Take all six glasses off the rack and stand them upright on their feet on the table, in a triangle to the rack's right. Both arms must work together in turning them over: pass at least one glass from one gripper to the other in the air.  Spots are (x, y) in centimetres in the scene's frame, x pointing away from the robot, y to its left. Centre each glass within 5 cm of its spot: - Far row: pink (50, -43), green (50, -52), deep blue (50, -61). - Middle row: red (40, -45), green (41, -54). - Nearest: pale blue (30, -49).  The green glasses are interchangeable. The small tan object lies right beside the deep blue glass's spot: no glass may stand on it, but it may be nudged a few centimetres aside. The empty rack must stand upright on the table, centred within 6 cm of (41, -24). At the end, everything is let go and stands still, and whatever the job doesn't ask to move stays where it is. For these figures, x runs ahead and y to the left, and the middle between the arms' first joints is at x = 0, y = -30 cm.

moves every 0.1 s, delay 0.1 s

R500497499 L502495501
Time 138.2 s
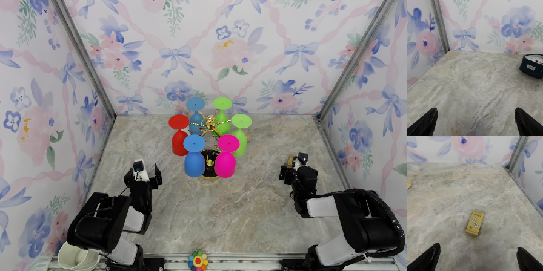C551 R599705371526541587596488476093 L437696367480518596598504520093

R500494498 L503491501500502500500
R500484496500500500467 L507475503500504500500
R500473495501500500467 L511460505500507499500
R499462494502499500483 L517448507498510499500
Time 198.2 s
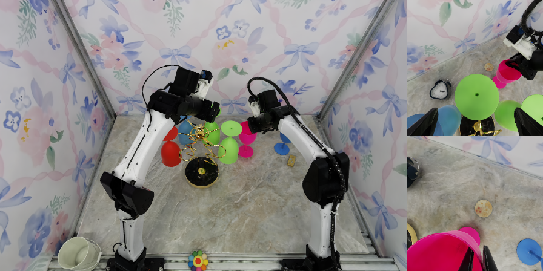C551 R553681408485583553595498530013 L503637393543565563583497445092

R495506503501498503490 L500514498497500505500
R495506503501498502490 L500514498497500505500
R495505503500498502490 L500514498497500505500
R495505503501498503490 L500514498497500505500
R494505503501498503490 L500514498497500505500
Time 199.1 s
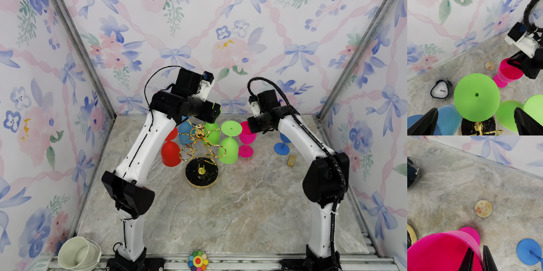C551 R553681408485583554595498530013 L504638393542566563584499445092

R495505502 L499508498498500502500
R496505502 L499508497
R496505502 L499506497
R495506502 L499505498
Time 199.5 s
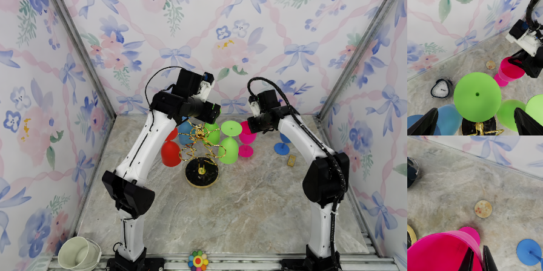C551 R553681408485583554595498530013 L504640393541567562584500445092

R495506502 L499502498
R495505502 L499502498
R495505502 L499502498
R495505502 L499502498
R496505502 L499502498
R496506502 L499502498
R496506502 L499502498
R496506501 L499502498
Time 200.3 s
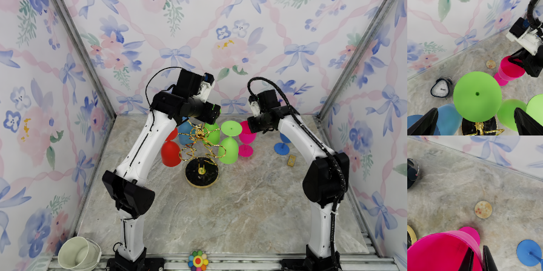C551 R553681409485583554595498530013 L504640393541567562584500445092

R496506501 L499502498
R496506501 L499502498
R495507501 L500504499
R495508500 L502505501
R493510500500499503490 L505509506
R492512499500499504490 L508513511
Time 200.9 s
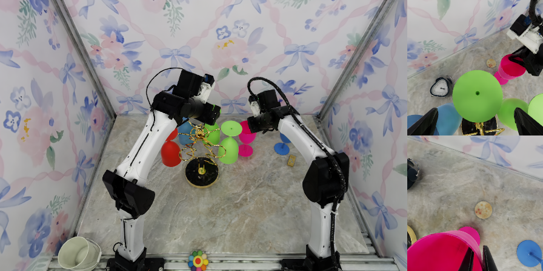C551 R553682409485583554595498530013 L504641393540568561584500445092

R491510498501498505490 L512519516
R490505499502498505490 L513523519499499499500
R491499501503498505490 L512519517
R492494501503498504490 L509512513
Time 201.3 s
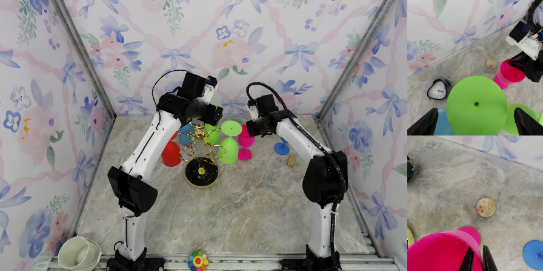C551 R552687408484584552595499530012 L507648397540569560583500445092

R492495501503498504490 L505503508
R492496501503498504490 L503499505
R492497501503498504490 L502498504501499498473
R492497502503498504490 L502499503500499498473
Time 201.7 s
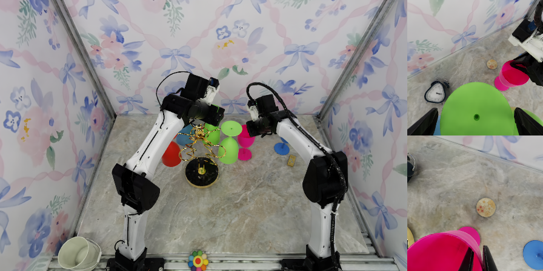C551 R552687408484584553595499530012 L508649399540569560583500445080

R492498502503498504490 L502500503500499498485
R492499502503498504490 L502500503500499498491
R492500502503498504490 L502500503500499498491
R491500502503498504490 L502500503500499498491
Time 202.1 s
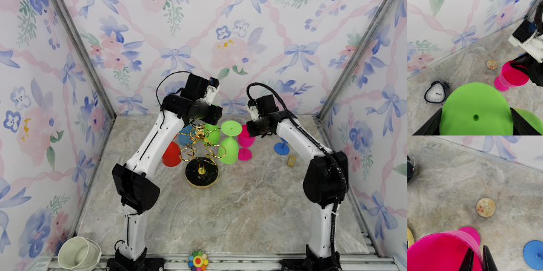C551 R552687407484583553595499530012 L508649399540569560583500445074

R491500502503498504516 L501496503
R491500502503498504516 L501492502501499499490
R491500503502498504514 L500485501504500500490
R493498501501498503500 L498478499506500501490
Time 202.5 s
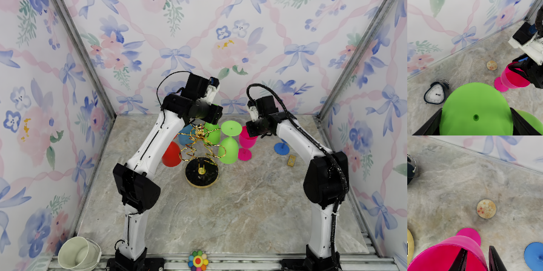C551 R552687408483582554595500530027 L509648400540568561584500445074

R494495500501498503500 L496475497510500502490
R495493500501498503500 L496473497513501502490
R495488500501498503500 L496476495513501502490
R495483499501498503500 L495471493514501501490
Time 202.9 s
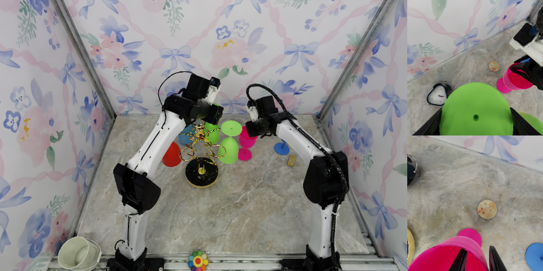C551 R551687408483582554595500530027 L509648400539567564583504445074

R496475497501499503500 L495472491511500500490
R497469495501499503500 L495473489510500499490
R500466487503498503532 L496473490508500499490
R504463479504498504532 L496474491507500499490
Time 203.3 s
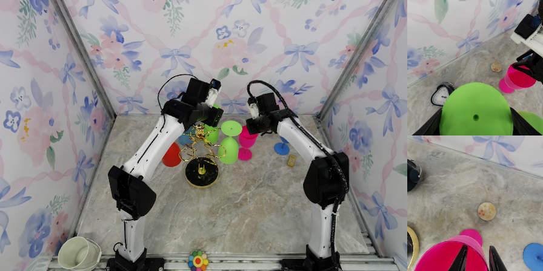C551 R551682408482581555595501530043 L508648398538565567583508445074

R508459467507498505517 L496474493507500498490
R512454460511498506500 L496475494506500498490
R512455464513498507500 L495475494506500498490
R510458473514499507500 L496474495506500498490
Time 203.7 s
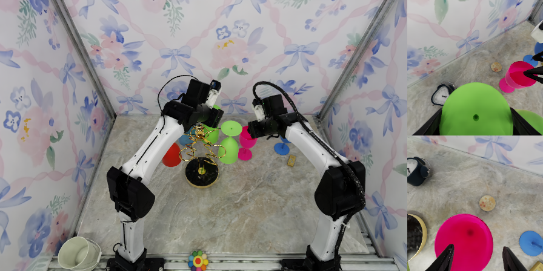C551 R554674396480579559595501531059 L508648397537564567583509445074

R506467484512498506500 L496474495506500498490
R505477489509499505500 L496474495506501498490
R503485495506499504500 L496474495506501498490
R503488498505499503500 L496474495506500498490
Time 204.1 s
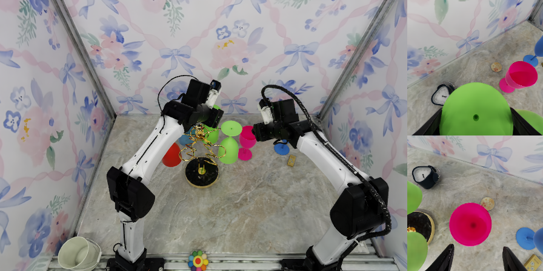C551 R555668391477573564595502531059 L508648397537564567583509445074

R502488500504499503500 L496474495506500498490
R502488499504499503500 L496474495506500498490
R503488499504499502500 L496474495506500498490
R503489499504499502500 L496474495506500498490
R503489499504499502500 L496474495506500498490
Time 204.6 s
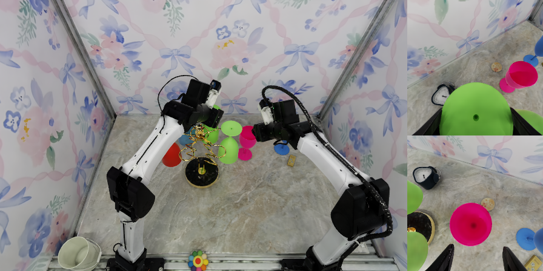C551 R555668391477573565595502532059 L508648397537564567583509445074

R503489499504499502500 L496475495506501498490
R503489499504499502500 L497480496505501498490
R503489499504499502500 L499488498503500499490
R502489499503499502500 L500497501
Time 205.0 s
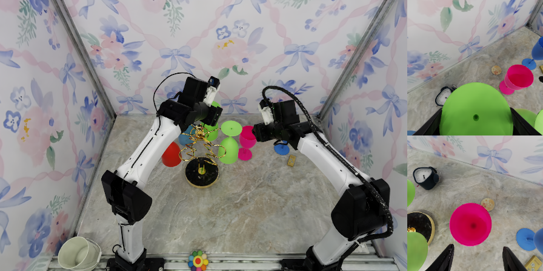C551 R555667391477572565595502531059 L507641395539560570583510445074

R501490499503499502500 L501501502
R501492499502499502500 L501501502
R501492499 L501501502
R501492499 L501501502
R502492499 L502501502
R502492499 L502501502
R502492499 L502501502
R501492499 L501501502
R501492499 L501501502
R501492499 L501501502
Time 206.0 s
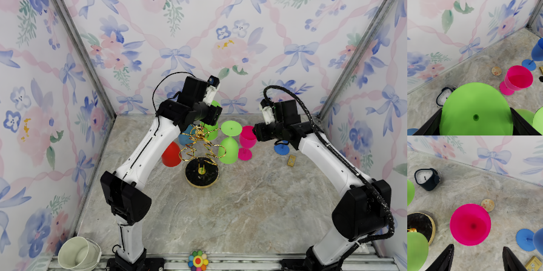C551 R555667391476571566595503532059 L507641395538560570583510446074

R501493499 L501501502
R501494499 L501501502
R501494499 L501501502
R501494499 L501501502
R501494500 L501502502
R501494500 L501503502
